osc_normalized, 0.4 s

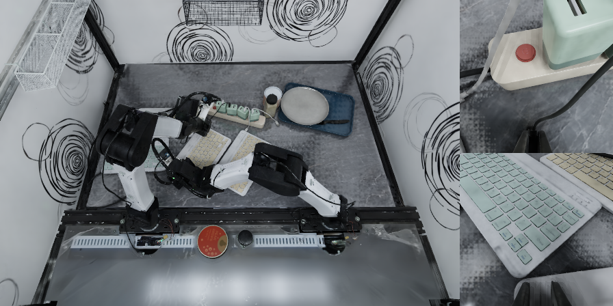R 198 249 20, 52 64 -57, 78 -63 1, 21. L 400 128 19, 57 -34 -75, -52 -85 -1, 8. Camera -168 28 854, 45 0 -89, -1 -100 -1

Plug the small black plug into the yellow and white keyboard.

[-0.009, 0.074, 0.053, 0.074, 0.002, 0.011, 0.52, 0.069, -0.033, 0.040, -0.034, -0.079, -0.002, 0.59]
